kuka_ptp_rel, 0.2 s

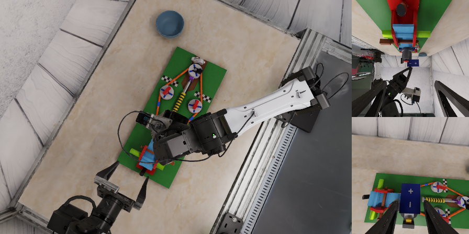R joints 51 123 119 -58 28 38, 393 42 193, 63 2 -78, 8 -100 3, 51. L joints 5 121 115 -91 55 -82, 396 203 214, 1 -83 -56, 100 1 0, 92. Camera 318 72 845, 6 -12 -99, -89 -46 0

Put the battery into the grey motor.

R: PTP_REL {A1 -1.51, A2 -3.85, A3 -3.84, A4 -0.48, A5 -5.32, A6 -7.67}
R: GRIP(49.5)
L: GRIP(92.7)
